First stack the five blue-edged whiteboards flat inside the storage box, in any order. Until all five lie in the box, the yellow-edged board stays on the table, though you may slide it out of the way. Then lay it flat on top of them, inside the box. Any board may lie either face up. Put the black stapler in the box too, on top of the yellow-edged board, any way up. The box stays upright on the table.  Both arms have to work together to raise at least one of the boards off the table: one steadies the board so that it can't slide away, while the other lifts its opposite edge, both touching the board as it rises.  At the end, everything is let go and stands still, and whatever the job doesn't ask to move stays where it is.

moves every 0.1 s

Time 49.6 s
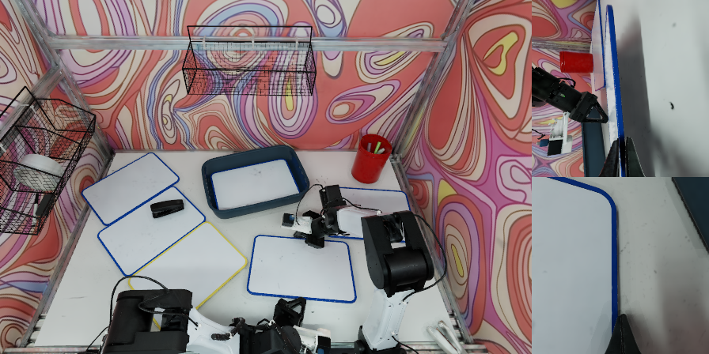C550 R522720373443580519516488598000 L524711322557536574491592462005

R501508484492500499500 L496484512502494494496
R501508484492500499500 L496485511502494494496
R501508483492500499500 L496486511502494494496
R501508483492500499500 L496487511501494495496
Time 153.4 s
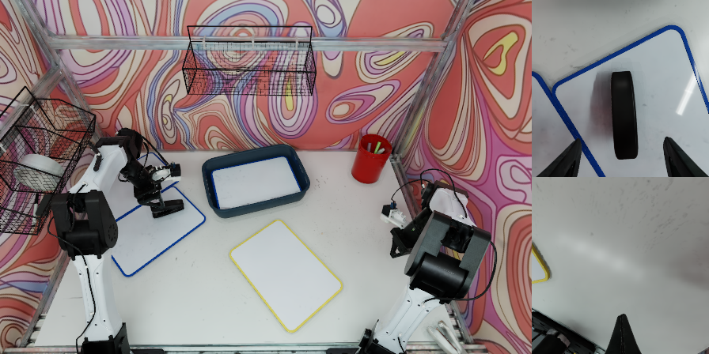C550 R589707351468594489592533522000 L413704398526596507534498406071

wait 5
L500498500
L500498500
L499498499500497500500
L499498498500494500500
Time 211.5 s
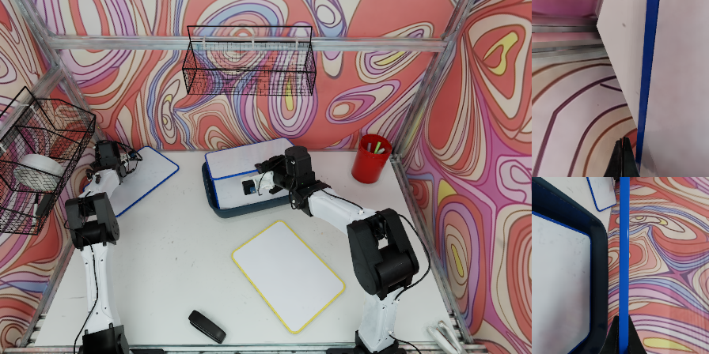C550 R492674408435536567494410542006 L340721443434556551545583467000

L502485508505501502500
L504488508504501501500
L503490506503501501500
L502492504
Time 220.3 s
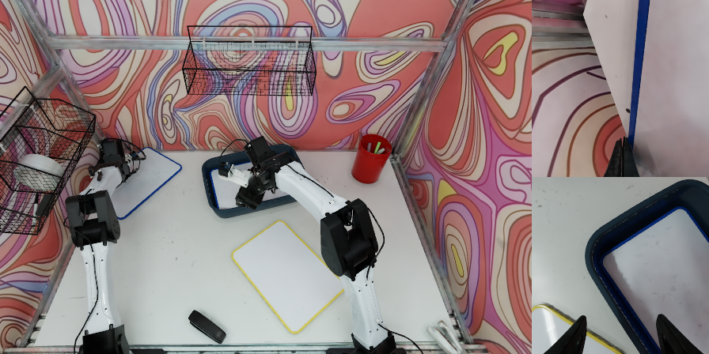C550 R480691391451584523538497592063 L347721437435564542556577469000

R490514485485518500500 L539528453484484480500
R490514485486518500500 L542524453485482480500
R490513485486518499500 L543521454487481481500
R490512485487518499500 L545521455490481486500
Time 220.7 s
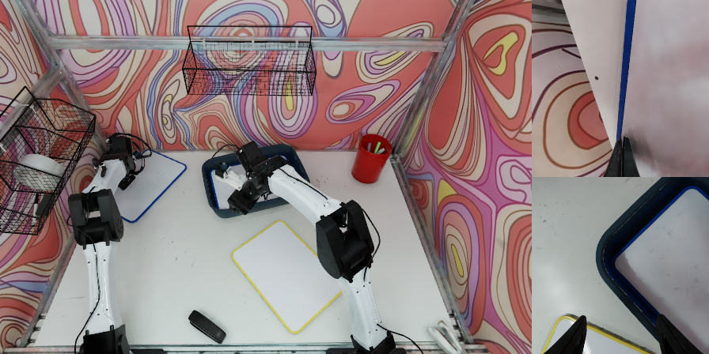C550 R476693387454586520553509584063 L357721429440574529570567475000

R491513484487518499500 L547520455492481490500
R494510489490514499500 L536519463493485494500
R494510489490514498500 L531519469494488495500
R494511488490515498500 L527518472494488496500
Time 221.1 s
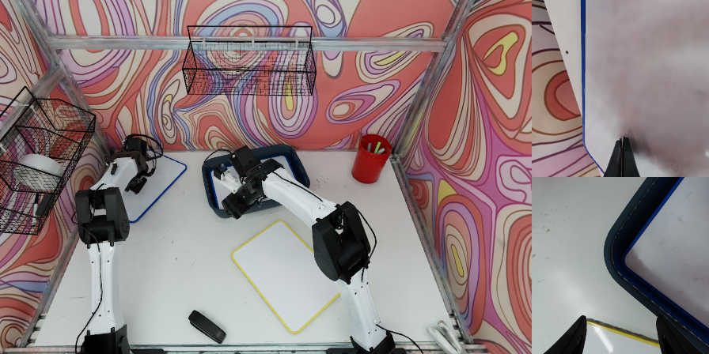C550 R474695383456588518565517574063 L368721421440577521576563484000

R492512485489517498500 L526518475493492497500
R490510484489518498500 L526518479493495497500
R491511484489518498500 L511513485494498498500
R492512485489519498500 L496509491495499498500
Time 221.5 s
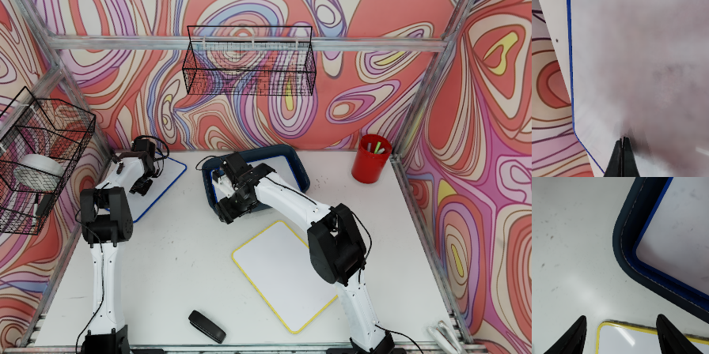C550 R470697378459590516576524561063 L373721419439577518576563487000

R493511485489519498500 L487506494495499498500
R493511485489520498500 L483503496495499498500
R493511484489520497500 L482492496495499499500
R493511484490520497500 L484484496496499500500
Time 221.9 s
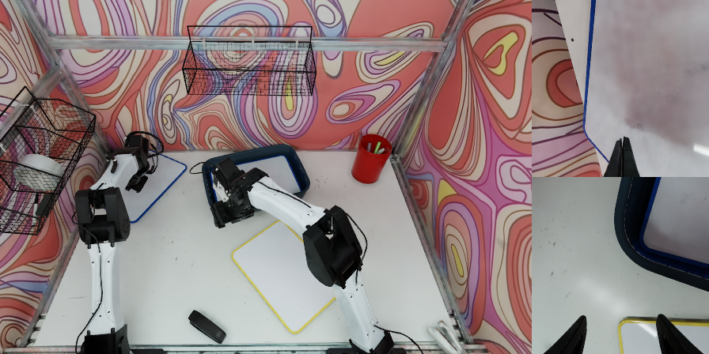C550 R468699374462591515585529543063 L370716419441578518578562489000

R495510487492517497500 L495490498494505498500
R496507490494515497500 L504496501493511496500
R497506492495513497500 L508498504493515494500
R498507493495512497500 L509494508495516494500
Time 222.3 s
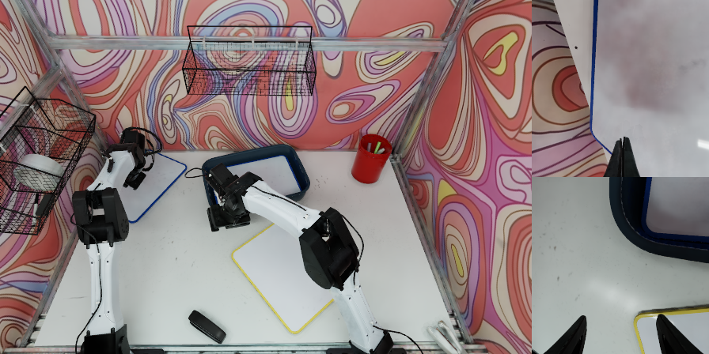C550 R466700370464592514591531528063 L371714420446581520579558479000

R496508490494513497500 L511482512498520493500
R495508487493516497500 L512472516501523493500
R494508485493518496500 L514463518503525494500
R493508484493519496500 L514458520506526495500
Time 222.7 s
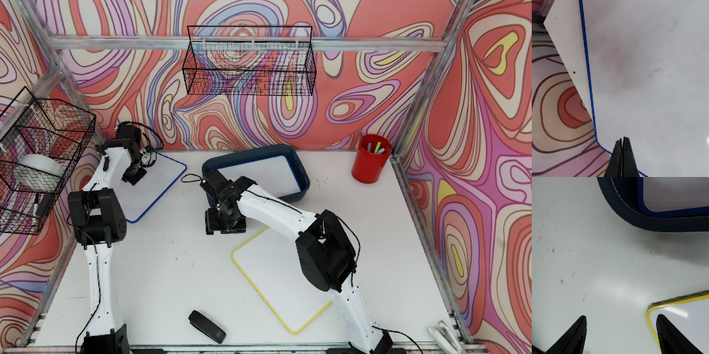C550 R464701366467594512594532513063 L375709424457585529577552461000

R494508485493520496500 L515459522507527496500
R495508486494520497500 L515462523508528497500
R496508487494521497500 L514469525508529498500
R496509486494521496500 L514473528509529499500
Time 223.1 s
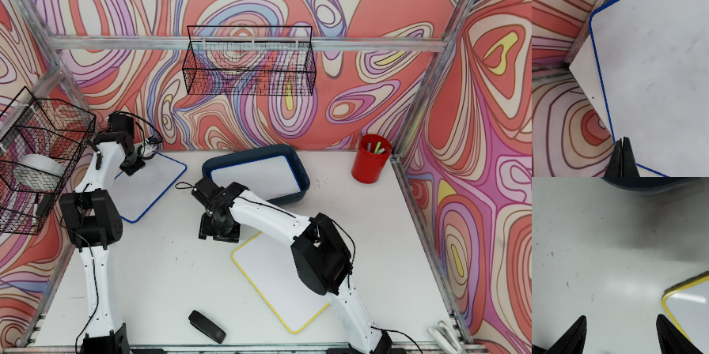C550 R461703362470594512595531493063 L380699430470585544566551446000

R496512485494521496500 L514479531511528501500
R496515484494521496500 L514481534512528502500
R495517485494521497500 L514488538513528503500
R494519486494521497500 L514495540514528504500
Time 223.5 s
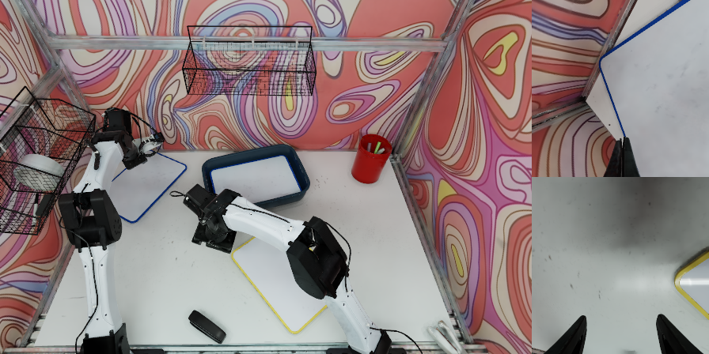C550 R459705357472595512591530473063 L385695438483580558550557435000

R496532486494518496500 L512506543515528505500
R497542485493516496500 L510520545514527505500
R500536489495511496500 L507528534509520504500
R500523495498507497500 L507541532507519505500
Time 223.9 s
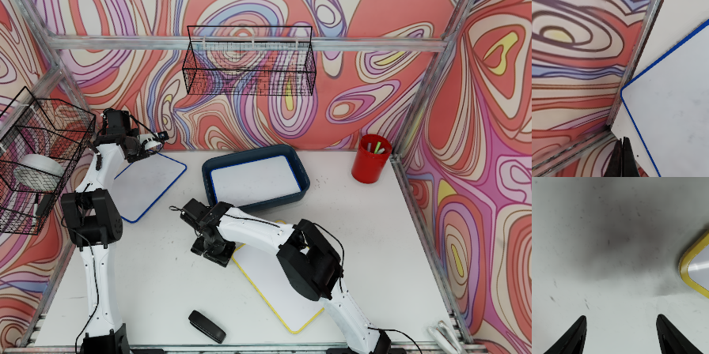C550 R458714352476597508587525458063 L388694449495571570532568434000

R498509500500503499500 L508542533508521506500
R499504501 L509542535511523507500
R500504499 L510545534512524508500
R501504499 L506534526509518506500
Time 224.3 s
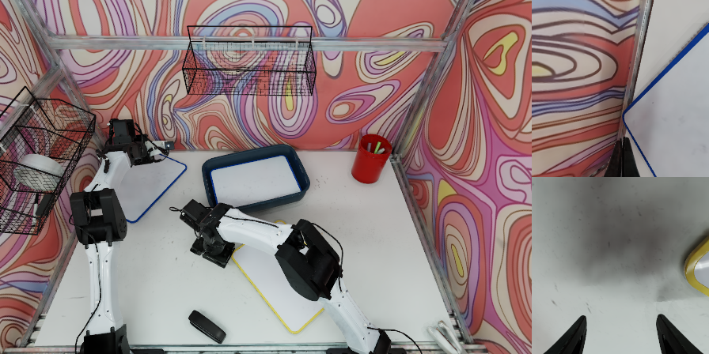C550 R457715353475596509586526456063 L392704457505565576515574435000

R502504499 L506528523510517506500
R502504499 L506524521511516506500
R502504499 L506523520511516506500
R502502499 L504528516509513505500
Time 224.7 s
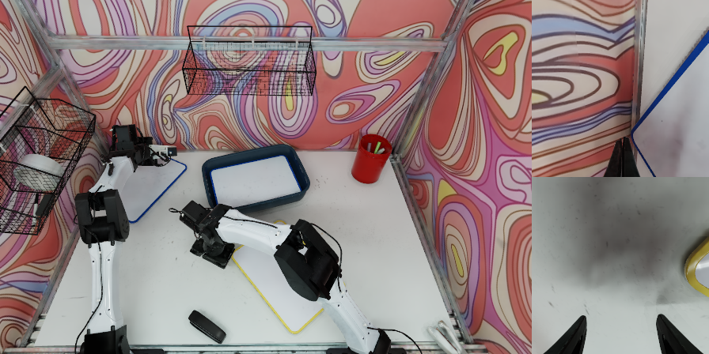C550 R457716353476597509586526456063 L394707462513558580502581441000

R502501500 L503530512506510504500
L501529509504508503500
L500528507503507502500
L500530505502506502500
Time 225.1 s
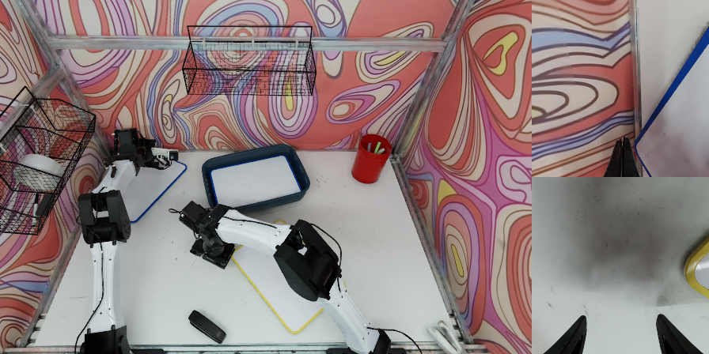C550 R457716353476597510586525456063 L395710464517555582495583445000

L499530505502505501500
L499530505501505501500
L499531503500504501500
L498530502499503500500
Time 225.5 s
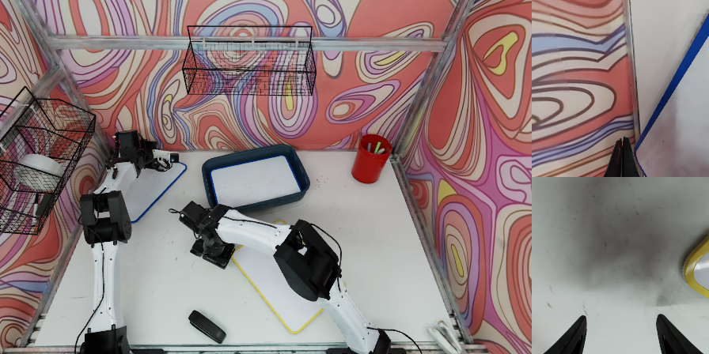C550 R458716353477597509586525456063 L396712465518554582492584447000

L498525502
L498522502
L497522502
L497523502
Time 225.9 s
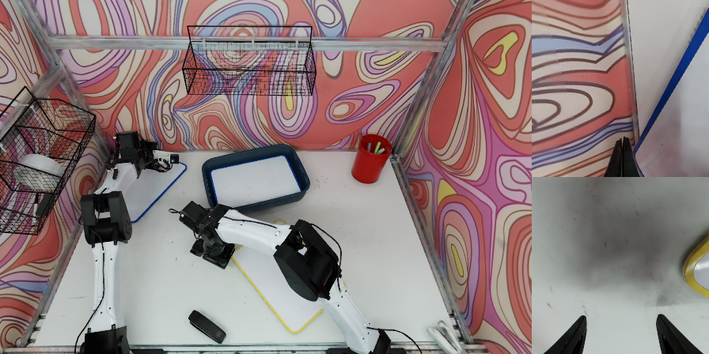C550 R458716353477597509586525456063 L396714465519553582491585447000

L497521501
L499514500
L500502501
L501493502
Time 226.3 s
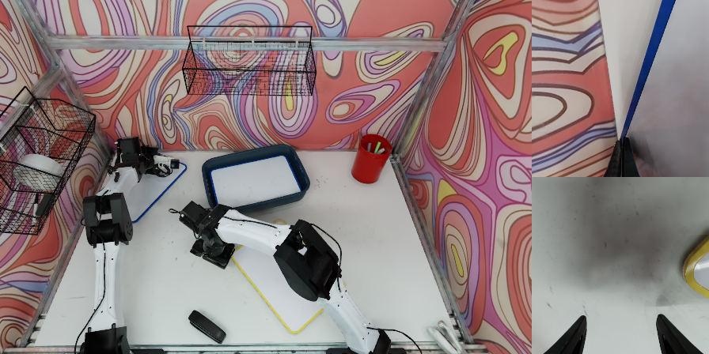C550 R458716353477597509586525456063 L395720465520555581491583446000

L501492502
L501496501
L501498500
L501498500
L501498500
L500498500
L500498500
L500498500
L501498500
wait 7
L493493495498494499500
L487487491495489498500
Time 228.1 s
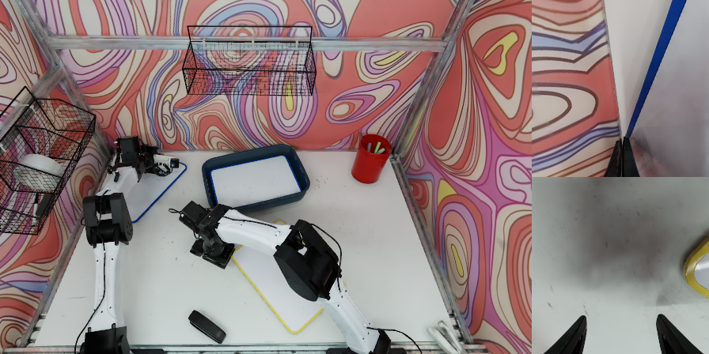C550 R457716353477597510586525456063 L395720465519555581492583445000

L484481486494485497500
L483471485494484497500
L482467484495483497500
L481469483495483497500
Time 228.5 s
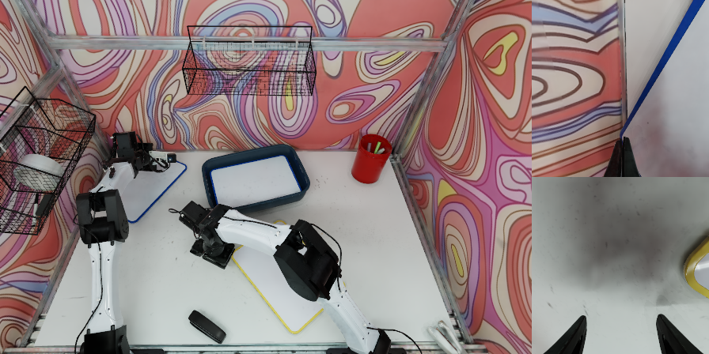C550 R457716353477597510586525456063 L391712461510558581501581441000

L478470473493479496500
L475470464490475496500
L471465456490472496500
L470459452492470497500
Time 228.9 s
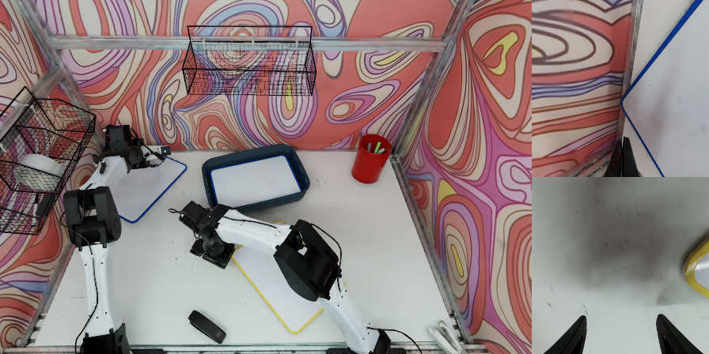C550 R457716353477597510586525456063 L385702452496564577515576437000

L468465452493470497500
L467475453494470497500
L473490466494476498500
L470505470494475498500
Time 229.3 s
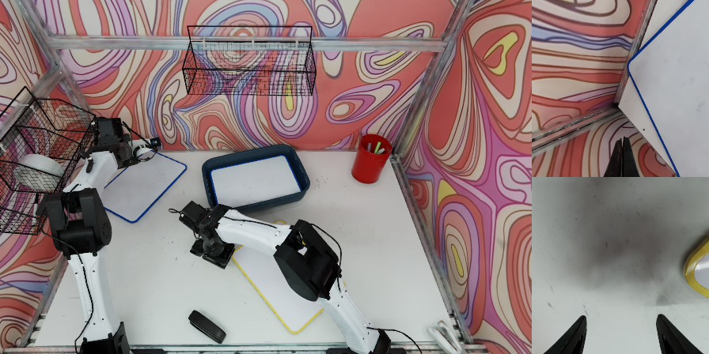C550 R457716353477597510586525456063 L379691441481566573529575440000

L468511474494473499500
L463519478494471500500
L459522483496469501500
L457530490497469502500
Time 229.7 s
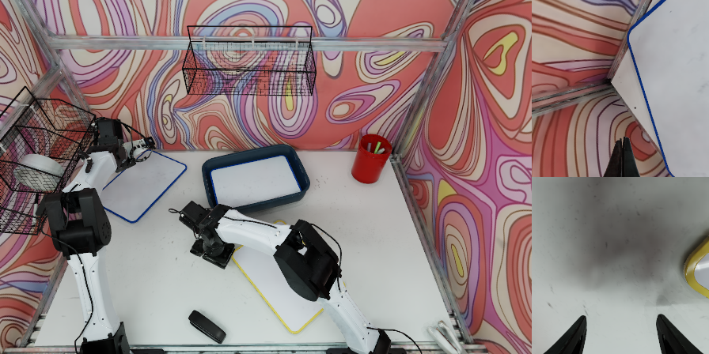C550 R457716353477597510586525456063 L371693437463568564544573448000

L457542496497469502500
L465545496496475501500
L468548492495476502500
L470541491497478503500
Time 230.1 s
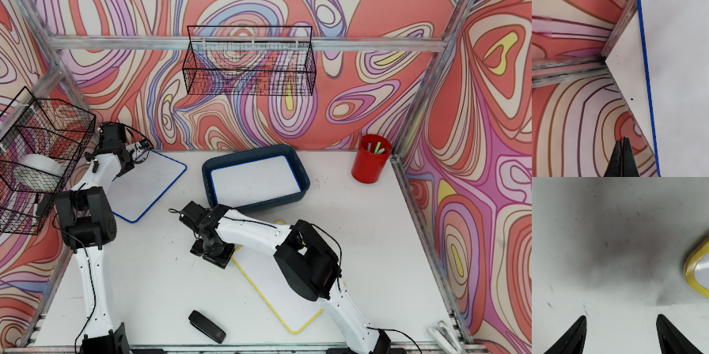C550 R457716353477597510586525456063 L362703437449568553553573457000

L470534493499478503500
L476527493499483503500
L479526492498486503500
L482526491497488502500
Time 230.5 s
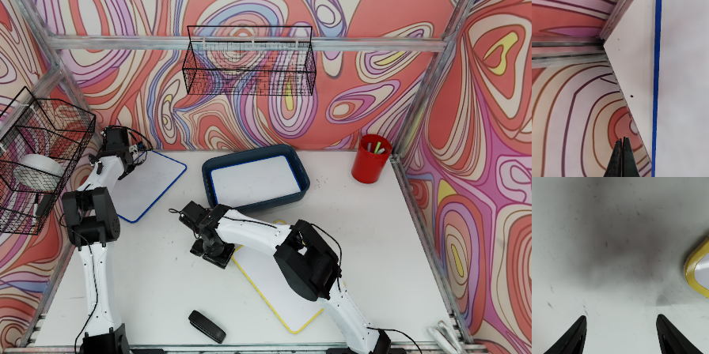C550 R457716353477597510586525456063 L358708437442566547557575465000

L483526493498489502500
L484527492497490502500
L485527491496490502500
L486524492497491502500
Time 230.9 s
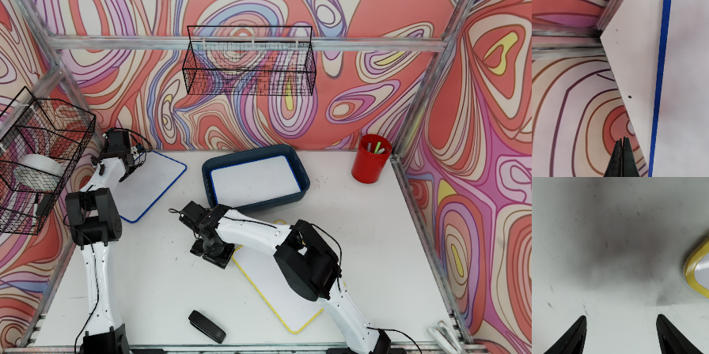C550 R457716353477597510586525456063 L355712437438565544558575469000

L487523493497492502500
L487523492497492502500
L487522492497492502500
L489521491497493502500
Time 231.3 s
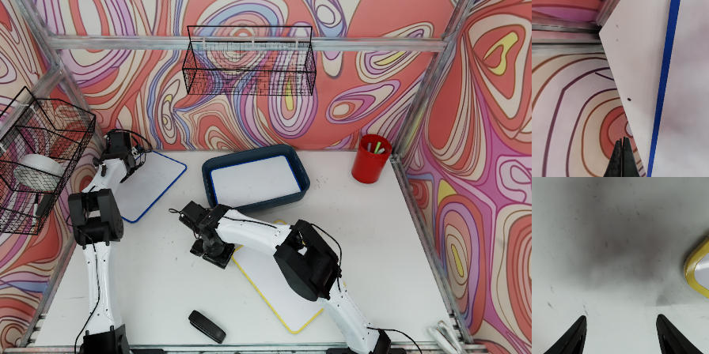C550 R457716353477597510586525456063 L354714437436565542558576471000

L490518491496494501500
L491516491496495501500
L491517492496495501500
L491518491496495501500
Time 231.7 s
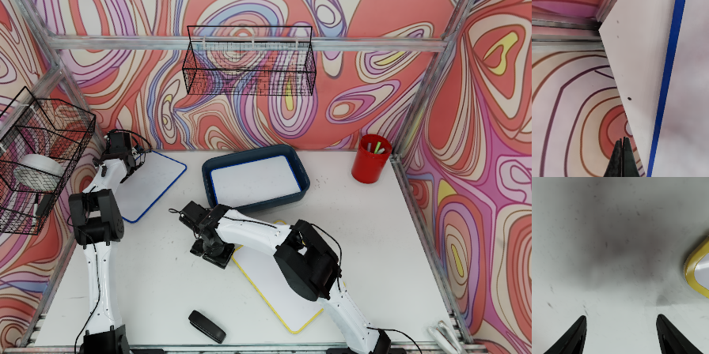C550 R457716353477597510586525456063 L353715437435565540559576472000

L493516492496496501500
L496510494497498501500
L498503497
hold
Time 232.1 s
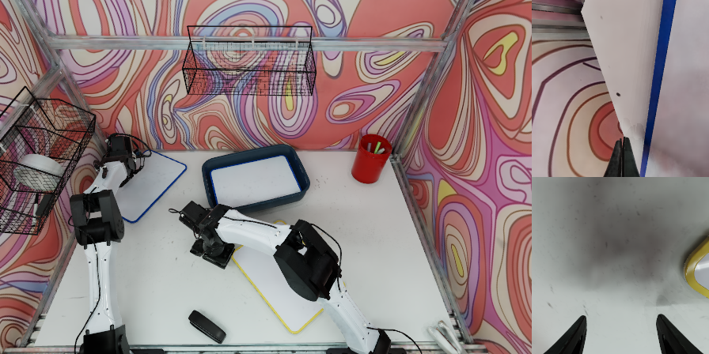C550 R457716353477597509586525456063 L352719435434565536559576471000

L501498501
hold
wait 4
L501498501
L501498501
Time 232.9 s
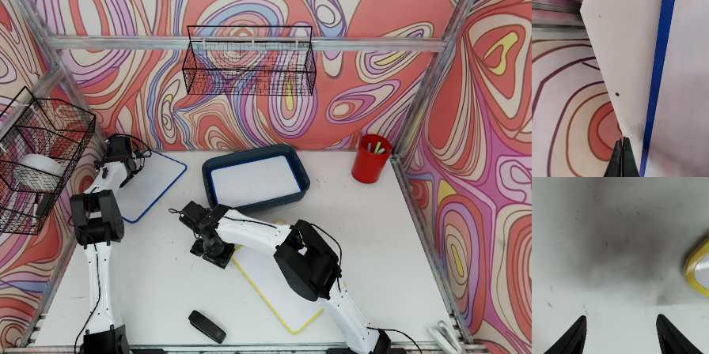C550 R457716353477597509586525456063 L352719435433565536559576471000

L501498501
L501497501
L501497501
L501497501
L501497501
L501497501
L500497501
L500497500
R499500499500497499500 L499502500
R499500497500494499500 L499507499
